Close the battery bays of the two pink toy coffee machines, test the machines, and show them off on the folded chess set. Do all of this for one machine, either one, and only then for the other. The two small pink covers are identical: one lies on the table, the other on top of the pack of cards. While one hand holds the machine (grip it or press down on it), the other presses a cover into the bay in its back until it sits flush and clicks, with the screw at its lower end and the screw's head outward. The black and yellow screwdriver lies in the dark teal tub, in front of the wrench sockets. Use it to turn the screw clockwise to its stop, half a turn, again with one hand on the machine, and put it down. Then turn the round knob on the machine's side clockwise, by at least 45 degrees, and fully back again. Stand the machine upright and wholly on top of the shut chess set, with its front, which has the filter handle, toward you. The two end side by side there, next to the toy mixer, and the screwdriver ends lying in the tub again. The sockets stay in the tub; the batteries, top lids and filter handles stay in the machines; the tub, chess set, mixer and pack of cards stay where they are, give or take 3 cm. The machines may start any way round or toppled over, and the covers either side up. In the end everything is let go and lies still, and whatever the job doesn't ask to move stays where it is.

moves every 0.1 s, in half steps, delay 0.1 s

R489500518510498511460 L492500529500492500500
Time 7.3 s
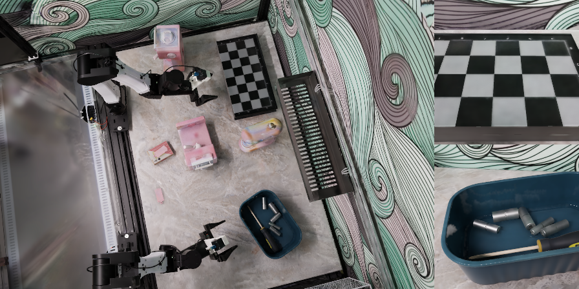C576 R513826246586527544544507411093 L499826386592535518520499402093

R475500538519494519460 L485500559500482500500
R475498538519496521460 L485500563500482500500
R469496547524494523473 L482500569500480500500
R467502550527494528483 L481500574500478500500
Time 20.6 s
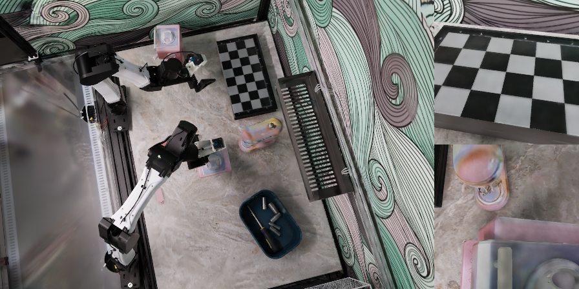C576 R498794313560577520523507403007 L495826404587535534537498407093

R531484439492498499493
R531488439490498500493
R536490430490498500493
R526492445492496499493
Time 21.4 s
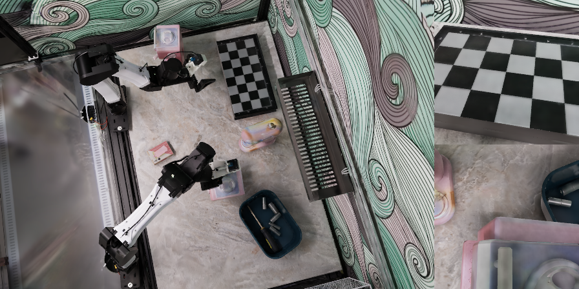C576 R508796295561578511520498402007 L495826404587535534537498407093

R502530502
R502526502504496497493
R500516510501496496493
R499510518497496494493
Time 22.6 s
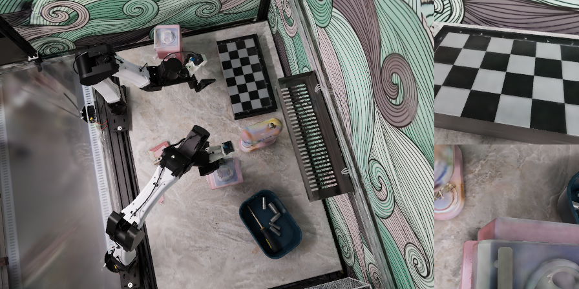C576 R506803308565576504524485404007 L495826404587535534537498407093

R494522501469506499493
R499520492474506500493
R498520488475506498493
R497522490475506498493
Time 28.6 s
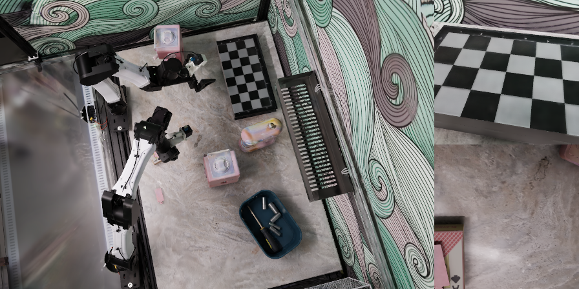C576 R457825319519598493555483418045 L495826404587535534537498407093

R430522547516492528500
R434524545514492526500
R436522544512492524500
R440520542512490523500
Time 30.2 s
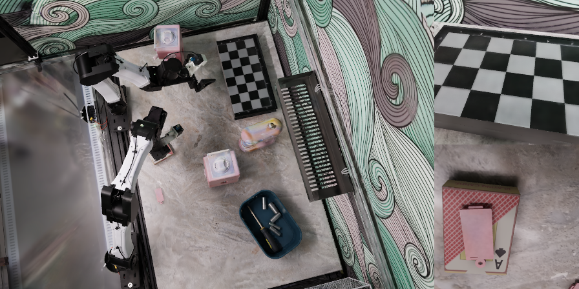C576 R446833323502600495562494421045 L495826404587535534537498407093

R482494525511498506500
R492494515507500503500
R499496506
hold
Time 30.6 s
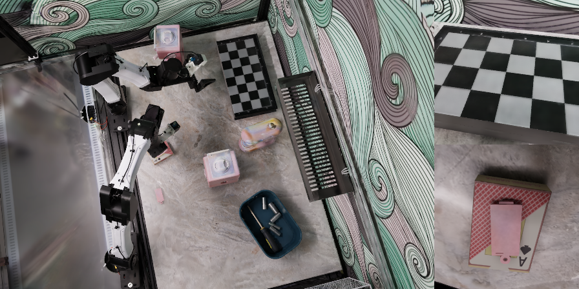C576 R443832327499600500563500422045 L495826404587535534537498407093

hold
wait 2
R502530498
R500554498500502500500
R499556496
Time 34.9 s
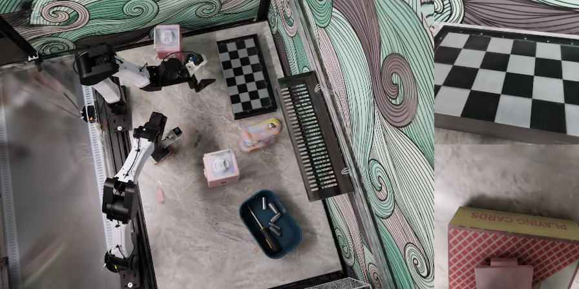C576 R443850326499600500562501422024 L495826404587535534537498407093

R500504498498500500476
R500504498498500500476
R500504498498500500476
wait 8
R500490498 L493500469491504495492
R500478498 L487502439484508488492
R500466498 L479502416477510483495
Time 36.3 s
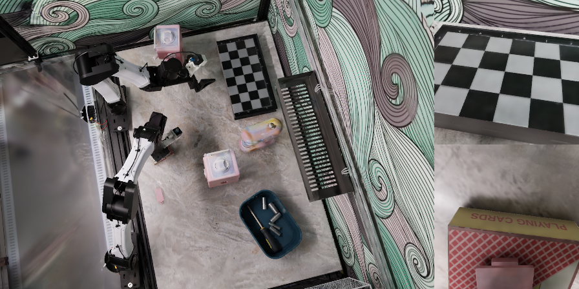C576 R443850326499600500562501421024 L494827400588535531535496406086

R500466498 L481494440481506485500
R500454498 L484484446481502483500
R500440502 L485480442481500479500
R501430506 L478486422477504479500
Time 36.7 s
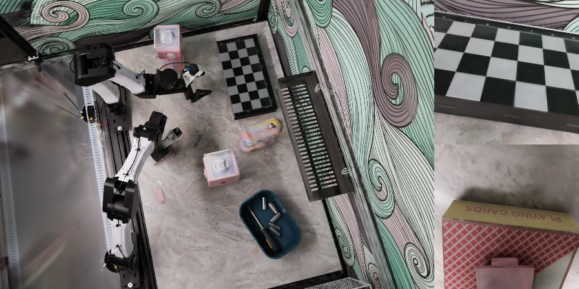C576 R442849325498600497562499421024 L492827388592533522528485405085

R501436506 L482490446481500485500
R506434489505502495490 L483484452485496484500
R512432474507504493490 L484482446489496483500
R519420465509506491490 L477488429492498485500
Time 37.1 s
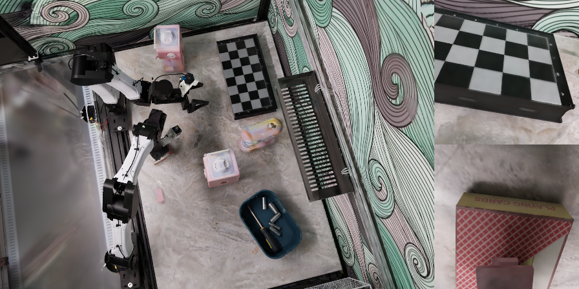C576 R442846325498600496562498421024 L489828376594529515523476406085

R520416473511506490490 L481488452494494489500
R531420463514508486490 L479490459499490492500
R542432443513512482490 L479494455501488494500
R551442423513514480490 L474498437503490495500
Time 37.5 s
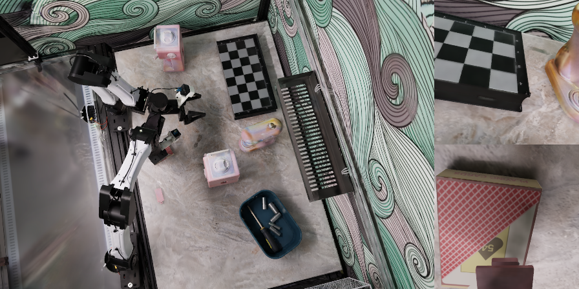C576 R443841319500600497561497421024 L487826365596526512519474405085

R547440452517512479490 L480500461504488497500
R551440462521510477490 L483500468506486499500
R550444458523510476490 L486496460510484497500
R553446439520512475490 L484498436512488498500
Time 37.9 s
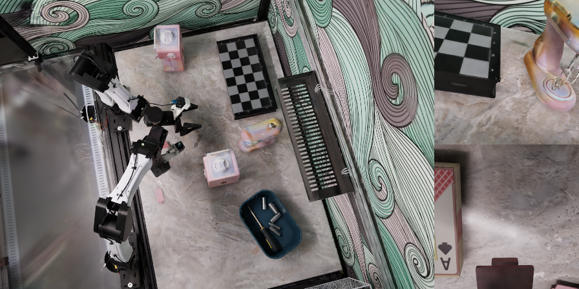C576 R447839308506600498556495417024 L484826354596524512518476405085

R550444456519510477490 L487502457510488500500
R551444462521510477490 L485500466510486500500
R550448456518510475490 L484504462512484502500
R553452437516510475490 L480508438517488504500
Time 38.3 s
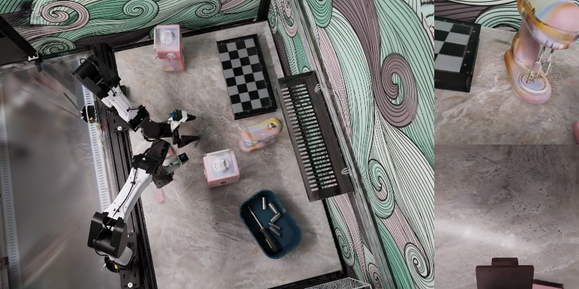C576 R453837297513599501549494413024 L481825341597521513517480404085

R548450454517508477490 L483508458515488504500
R550448456516508475490 L482510464517486505500
R551452450516506473490 L482510460519486505500
R554452433516508473490 L480510438521490505500
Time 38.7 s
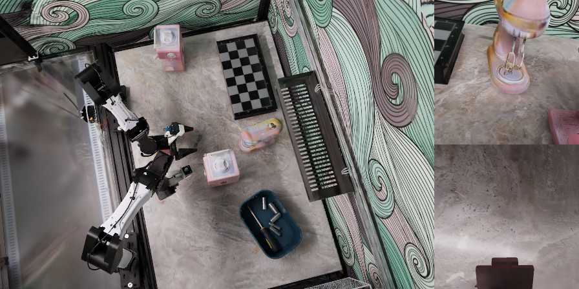C576 R457834289519598503544494411024 L480825330597521514518484403085

R547452450514506476490 L483512458519492505500
R548450454514506474490 L484514464519490505500
R549454450514506474490 L488514459521488505500
R551456434514508474490 L489514439521490503500
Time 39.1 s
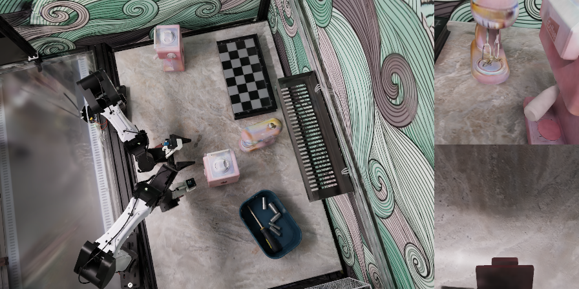C576 R463832277527596505539494408024 L478825318596522516519489402085

R547454448512508476490 L487512455519492503500
R545454453512506474490 L490514463519492503500
R549456448512506472490 L496514458519492503500
R550458432512508472490 L501514439519492503500
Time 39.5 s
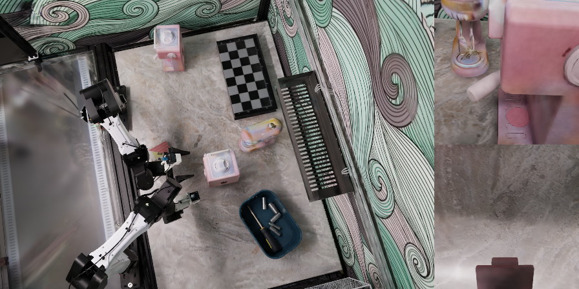C576 R468830267533594506532495406024 L478826306596522517519493402085

R544456447512506472490 L495512456516494502500
R545454451510502472490 L498514460516494502500
R548456446510504472490 L502514459518494501500
R552456433512506470490 L507514438516496502500
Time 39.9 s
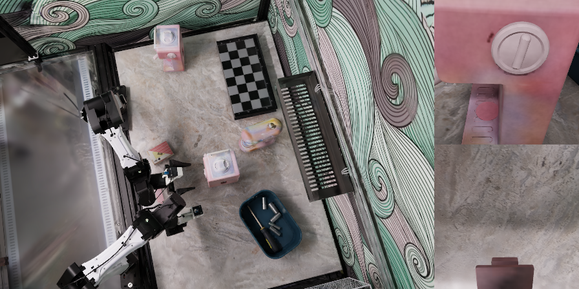C576 R473828257540591506526495404024 L479827294596523517519495402085

R541458453510502474490 L501510453516496502500
R540456457512500474490 L496510486516496502500
R545456453512500472490 L494508513516494500500
R547456440512504470490 L495508519514494500500
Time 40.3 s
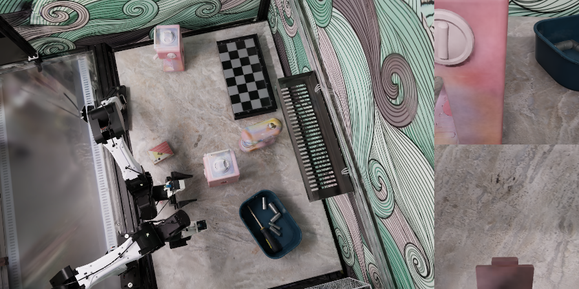C576 R478827246546588505519496402024 L479828286596524516518496402085

R540454457510500472490 L495506517514494498500
R538454472510496472490 L496506517512494498500
R537456476510496474490 L496504515512494498500
R534458472508498474490 L498504512510496498500
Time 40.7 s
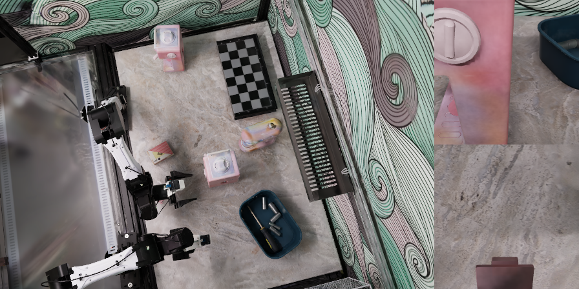C576 R482826238551586505515497401024 L479828287596523518519498402085

R533456477506498475490 L497502509508498499500
R530456483506496475490
R526456488507496477490
R524456488505496477490
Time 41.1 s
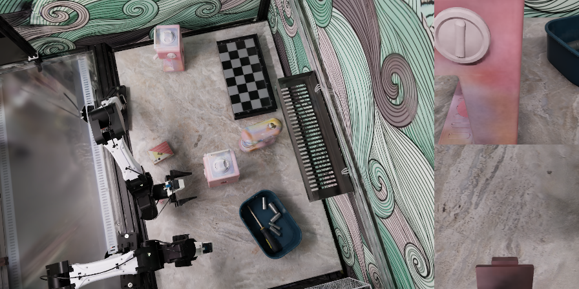C576 R485825233554584505512499401024 L479829289595522520521501402085

R525456490505496477490
R524458488505498477490
R523458488505498477490
R521458493503498477490
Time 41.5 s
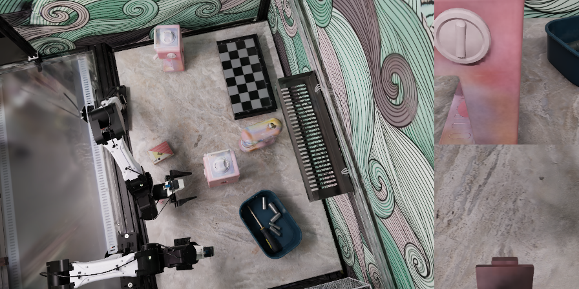C576 R486825230556583506511499401024 L479829289596522520520501402085

R518458497503496479490
R516458502503496479490
R516460500503498479490
R516460500503498479490
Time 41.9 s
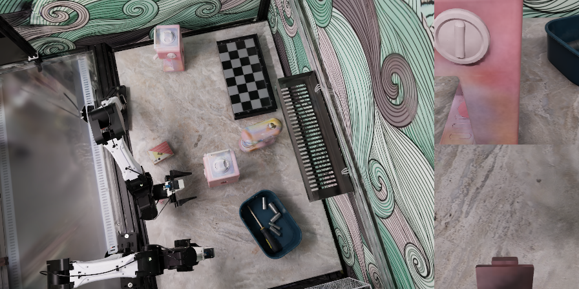C576 R486825230556582507512500401024 L479829289596522520520502402085

R516460500503498481490
R514464500502498484490
R510476500500498490490
R508486501501498494490
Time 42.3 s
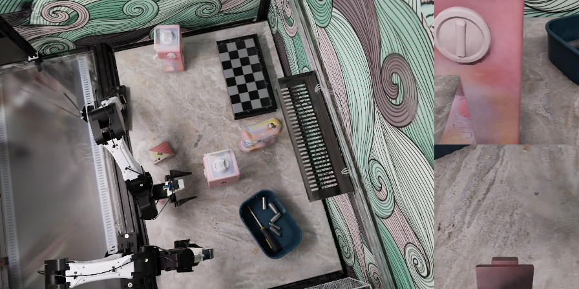C576 R487821230561579508513500401024 L479829289596522520520502402085

R506490501
R504492501
R502494502
R502494502
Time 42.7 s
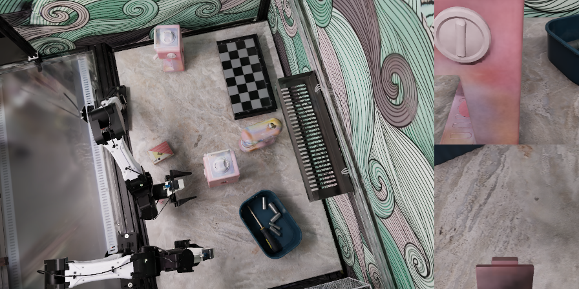C576 R488820230562578508513500401024 L479829289596522520520502402085

R502494500
R502494500
hold
hold
hold
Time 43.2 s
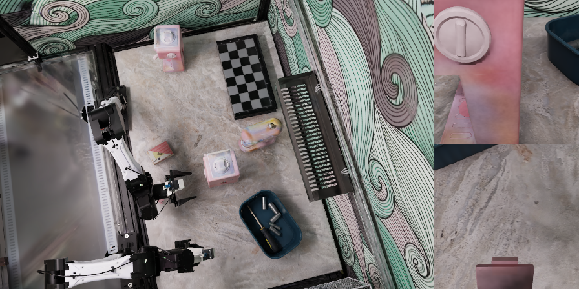C576 R488819230563577509513500401024 L479829289596522520520502402085

hold
L511502504
L520504509
L528504514
L535504515496502501500
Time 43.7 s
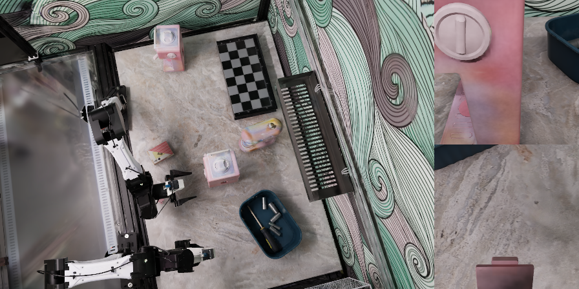C576 R488819230563577509513500401024 L479830289596521520520503402085

L539502516
L538498512494502501500
L540494508494504499500
L541494506494504499500
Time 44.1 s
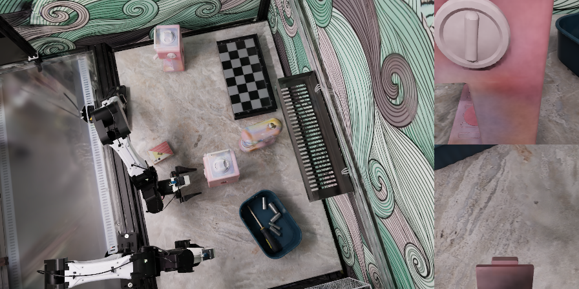C576 R488819230563577508513500401024 L485832293595522520520503402085

L543498505494504499500
L545498503494504499500
L541502502
L528508500
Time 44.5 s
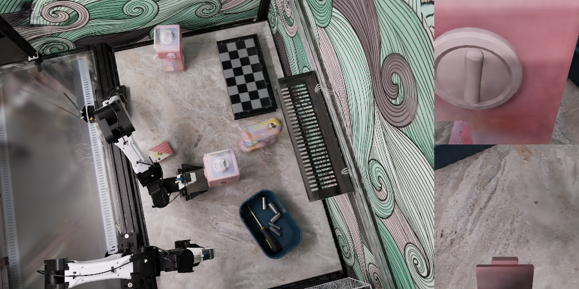C576 R488819230563577508513500401024 L490830295596522519520500402085

L524512498
L522514499
L524514500
L527512502
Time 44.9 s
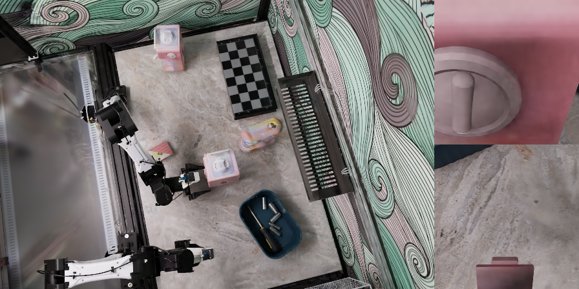C576 R488820230563577508513500401024 L493831295596522518519500402085

L528512500
L526508498
L522506497
L517500493
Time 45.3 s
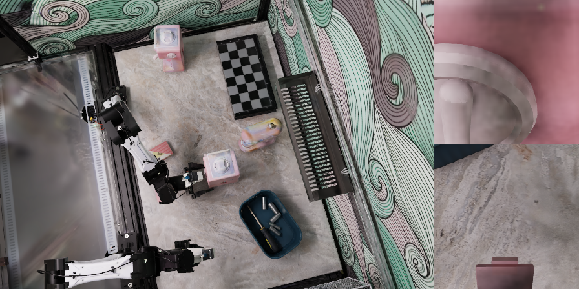C576 R488820230563577508513500401024 L495833296596522519519502402085

L513500492
L513500494
L513500494
L513500494
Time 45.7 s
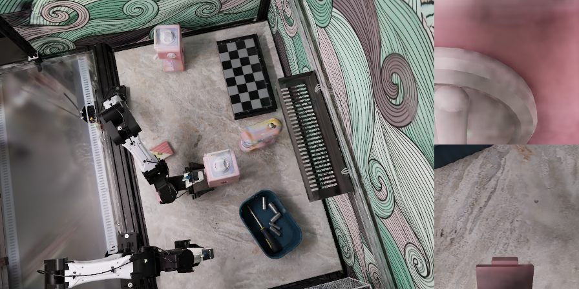C576 R488820230563577508513500401024 L495833296596522518518501402085

L511500494
L507496495
L503496495
hold
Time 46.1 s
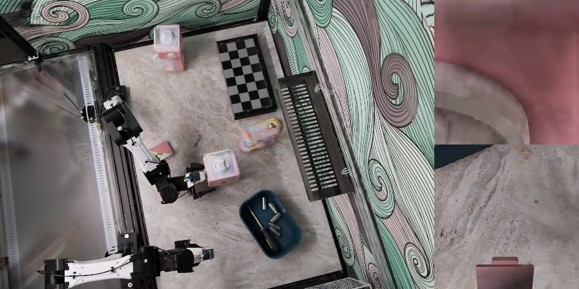C576 R488820230563577508513500401024 L497833296596522518518500402085

hold
hold
hold
L500500502500498500460
L500502500500498500460
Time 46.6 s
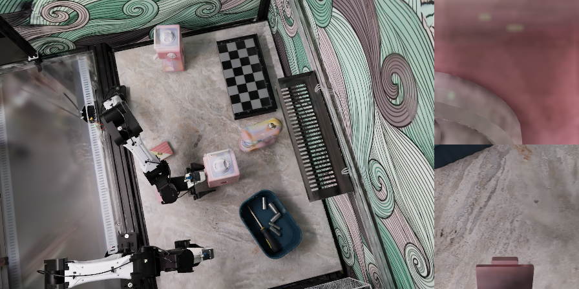C576 R488820230563577508513500401024 L497833295596522517518500402066

L500502502500498500460
L498502500500500500460
L498502500500500500460
L498502500500500500460
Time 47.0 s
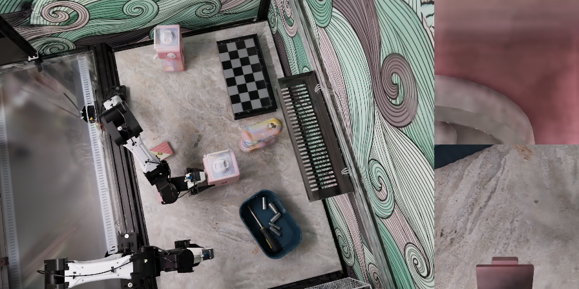C576 R488820230563577508513500401024 L497833295596522518518500402047

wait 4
L500472502497498496490
L502442502493496493490
L502432502493496493490
L494406511484498488490
L487382522476500486490
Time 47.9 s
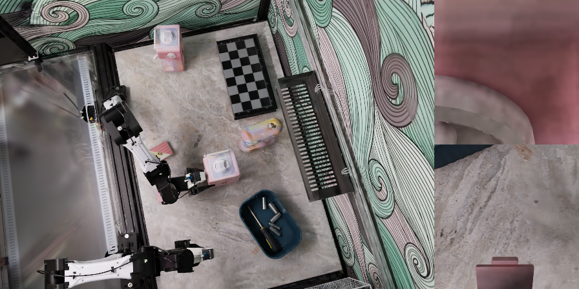C576 R488820230563577508513500401024 L497832295596523518518501402047

L488380524473498482490
L474390538465504481490
L461412550459510484490
L456430557459514486490
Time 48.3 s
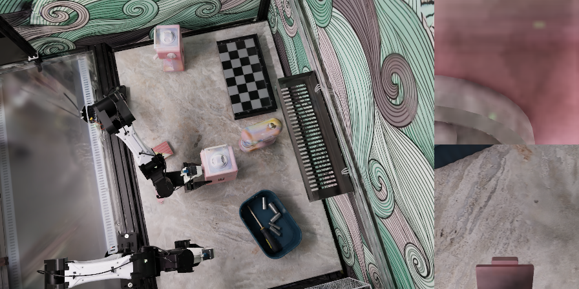C576 R488820230563577508513500401024 L492825301596524512514495401047

L460424555451516485490
L465414550441520483490
L474414538445518482490
L480408540442522481490
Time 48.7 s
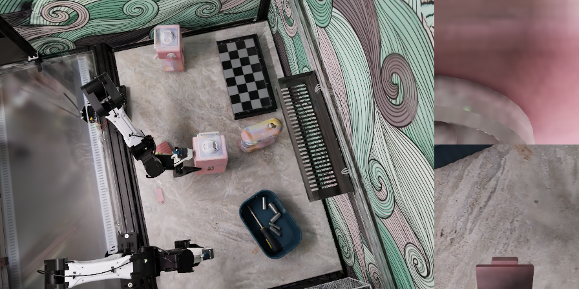C576 R488820230563577508513500401024 L483824312596528500505483402047

L486408539440528479490
L491404548438534479490
L503396546438538477490
R497500531500494500490 L510392529441540475490
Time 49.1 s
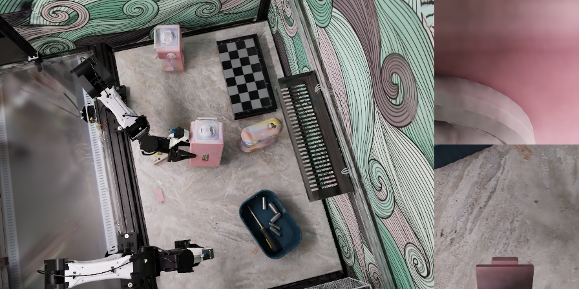C576 R488820230563577508513500401024 L481822322595529487497467405047

R495500561500486500490 L510394513447542472490
R495498586500482500490 L505398503455544470490
R497498561500490500490 L501400492463538469490
R503496556498494498490 L501396496464538465490
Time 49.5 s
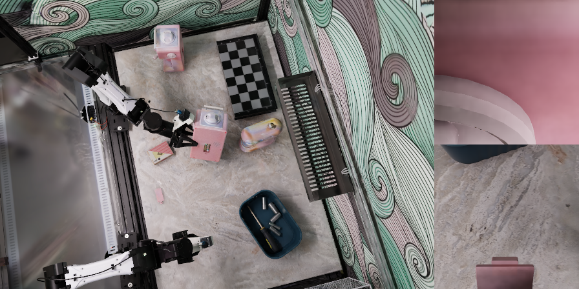C576 R486820242560578517526501403024 L483821332591528470487451414047

R503494562500494498490 L504390499466540461490
R502494581500488498490 L506388511465542459490
R505494560499494496490 L503386504469534458490
R507492558501494496490 L497390494472538460490
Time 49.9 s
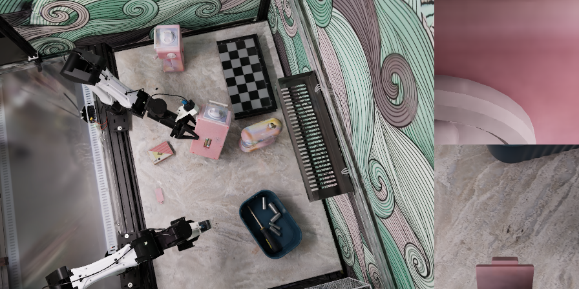C576 R485820252558579521534500406024 L485820337588526460481442421047

R508492564501492496490 L494398489474542462490
R506490582501488496490 L493406497474544465490
R508492564501492494490 L495410497480536465490
R508492564501492494490 L493410491483538466490
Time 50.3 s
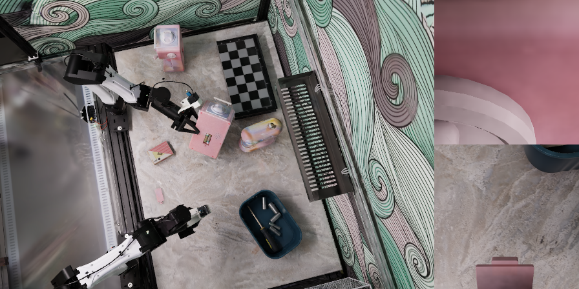C576 R484820264555579526542500409024 L485819341582522447474433430047

R506490568501492494490 L494410489483540466490
R505490586501486496490 L497414492481542469490
R506492568501492496490 L503410493486534464490
R506494566501492496490 L500414486490530461490
